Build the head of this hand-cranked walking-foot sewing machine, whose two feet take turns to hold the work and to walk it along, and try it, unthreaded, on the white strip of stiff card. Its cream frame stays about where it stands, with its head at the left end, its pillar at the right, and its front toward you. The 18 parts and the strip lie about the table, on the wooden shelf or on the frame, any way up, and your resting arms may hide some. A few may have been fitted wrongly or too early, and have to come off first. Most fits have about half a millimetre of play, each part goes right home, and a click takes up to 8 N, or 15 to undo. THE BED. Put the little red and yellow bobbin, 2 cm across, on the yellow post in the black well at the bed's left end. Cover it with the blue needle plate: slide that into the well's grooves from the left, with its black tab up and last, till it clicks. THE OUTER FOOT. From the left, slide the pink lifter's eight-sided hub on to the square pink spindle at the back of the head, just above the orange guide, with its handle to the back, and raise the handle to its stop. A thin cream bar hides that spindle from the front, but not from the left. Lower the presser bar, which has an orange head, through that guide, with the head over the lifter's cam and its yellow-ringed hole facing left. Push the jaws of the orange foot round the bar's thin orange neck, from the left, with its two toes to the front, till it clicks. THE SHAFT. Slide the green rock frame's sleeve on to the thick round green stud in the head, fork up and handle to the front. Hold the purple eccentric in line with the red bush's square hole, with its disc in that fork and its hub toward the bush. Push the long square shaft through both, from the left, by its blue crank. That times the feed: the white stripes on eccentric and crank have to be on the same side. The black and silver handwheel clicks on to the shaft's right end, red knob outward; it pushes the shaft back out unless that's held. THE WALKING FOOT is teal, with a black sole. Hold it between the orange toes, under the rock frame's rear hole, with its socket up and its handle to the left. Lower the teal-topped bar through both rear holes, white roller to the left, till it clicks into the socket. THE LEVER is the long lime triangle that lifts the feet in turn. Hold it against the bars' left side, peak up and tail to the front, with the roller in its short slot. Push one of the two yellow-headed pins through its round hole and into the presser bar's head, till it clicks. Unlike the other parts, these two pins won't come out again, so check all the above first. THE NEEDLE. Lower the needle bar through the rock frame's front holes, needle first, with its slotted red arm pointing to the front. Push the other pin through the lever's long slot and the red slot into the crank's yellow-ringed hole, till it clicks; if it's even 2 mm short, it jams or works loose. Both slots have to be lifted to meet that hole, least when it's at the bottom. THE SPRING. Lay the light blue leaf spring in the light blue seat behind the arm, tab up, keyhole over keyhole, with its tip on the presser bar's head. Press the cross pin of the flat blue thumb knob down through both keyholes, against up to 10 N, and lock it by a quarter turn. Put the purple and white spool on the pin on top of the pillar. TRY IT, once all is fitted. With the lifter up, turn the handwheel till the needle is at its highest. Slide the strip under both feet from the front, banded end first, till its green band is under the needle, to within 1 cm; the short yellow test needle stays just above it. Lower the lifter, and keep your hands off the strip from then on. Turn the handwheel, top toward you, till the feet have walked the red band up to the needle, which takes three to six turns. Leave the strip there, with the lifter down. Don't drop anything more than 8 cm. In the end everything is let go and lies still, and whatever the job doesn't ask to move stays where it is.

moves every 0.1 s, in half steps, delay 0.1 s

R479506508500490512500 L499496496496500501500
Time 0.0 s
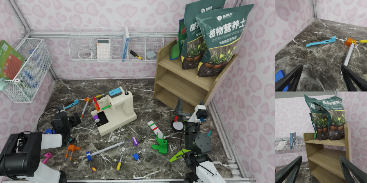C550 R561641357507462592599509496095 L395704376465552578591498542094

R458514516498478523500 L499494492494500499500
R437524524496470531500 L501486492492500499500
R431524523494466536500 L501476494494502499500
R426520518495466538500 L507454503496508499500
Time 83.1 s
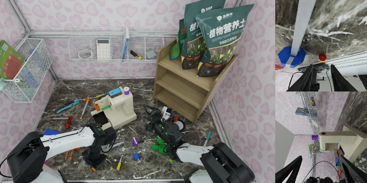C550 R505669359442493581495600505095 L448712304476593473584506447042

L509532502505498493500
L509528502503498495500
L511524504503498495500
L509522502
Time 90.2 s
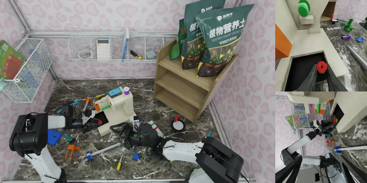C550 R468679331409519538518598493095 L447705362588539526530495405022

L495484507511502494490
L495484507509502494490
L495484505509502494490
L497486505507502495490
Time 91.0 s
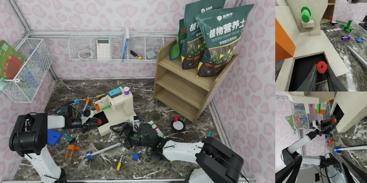C550 R468679331409519538518598493095 L447704362589536527529498404022

L498496502
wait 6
L500504500500502500490
L500510500
L500516498
L499524496498504498490
L499532496
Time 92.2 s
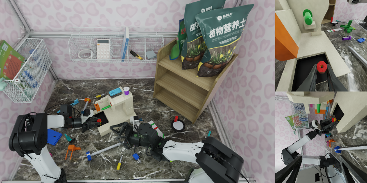C550 R468679331409519538518598493095 L446703363589536527529499404022

L499532496496504499490
L501526492496504499490
L502518491
L502514491
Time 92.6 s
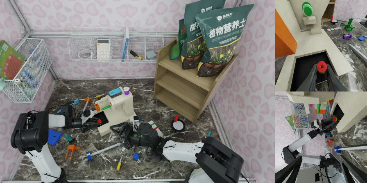C550 R468679331409519538518598493095 L446706364590536527529500404022

L502516491494502499490
L502516491494502499490
L502516491494502499490
L502514491494502499490
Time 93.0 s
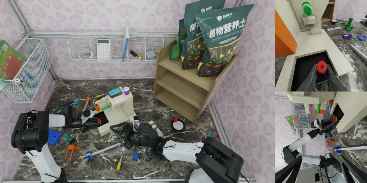C550 R468679331409519538518598493095 L446706364590536526528500404022

L503508493
L501502496
hold
hold
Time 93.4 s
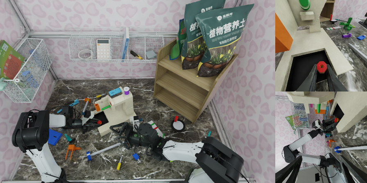C550 R468679331409519538518598493095 L446707363590536525528498404022

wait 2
L500504502
L500508502
L500510502
L500512502
